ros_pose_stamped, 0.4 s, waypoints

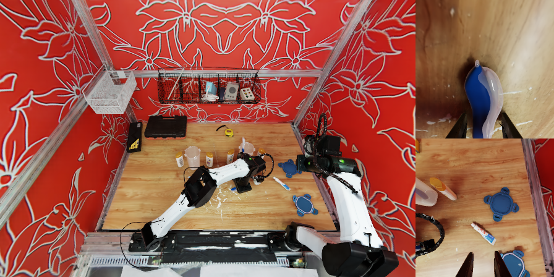R 271 -350 232, 56 -6 -83, -10 -99 0, 24. L 246 -105 13, -1 3 -100, -98 -21 0, 37. Camera -128 62 873, 65 0 -76, 0 -100 0
right_pose: {position: {x: 0.2708, y: -0.3501, z: 0.2319}, orientation: {x: 0.954, y: -0.048, z: 0.295, w: 0.015}}
right_gripper: {position: 0.0238}
left_pose: {position: {x: 0.2463, y: -0.1050, z: 0.0132}, orientation: {x: -0.777, y: 0.629, z: 0.014, w: 0.010}}
left_gripper: {position: 0.0367}

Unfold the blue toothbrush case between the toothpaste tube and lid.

right_pose: {position: {x: 0.2707, y: -0.3502, z: 0.2316}, orientation: {x: 0.954, y: -0.048, z: 0.295, w: 0.015}}
right_gripper: {position: 0.0245}
left_pose: {position: {x: 0.2479, y: -0.1071, z: 0.0112}, orientation: {x: -0.779, y: 0.627, z: 0.010, w: 0.003}}
left_gripper: {position: 0.0095}
